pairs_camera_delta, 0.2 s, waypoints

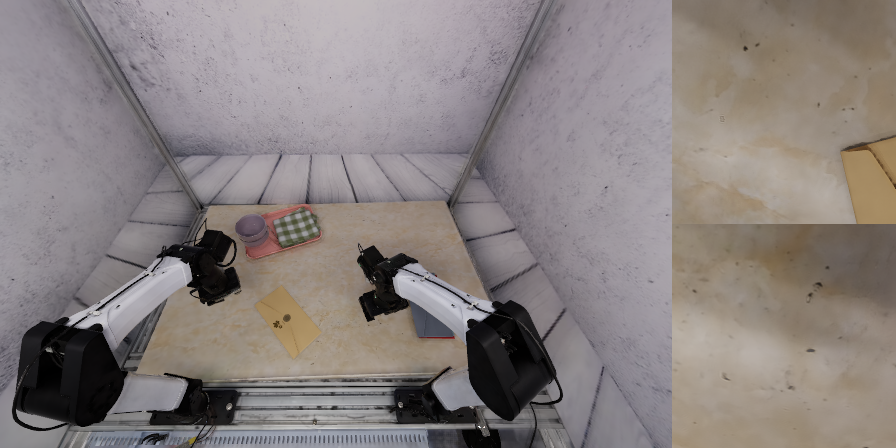R 132 256 725, 3 63 78, 95 -26 17, 72. L -320 211 735, 0 56 83, 88 -39 26, 40. Camera 802, -1 -66 -75

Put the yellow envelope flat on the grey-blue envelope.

R: position x=-69 y=+3 z=-19 rotation rx=-0.5 ry=-4.1 rz=-2.3 grip=+1 | L: position x=-49 y=-37 z=-19 rotation rx=+4.8 ry=+8.7 rz=+16.3 grip=-8
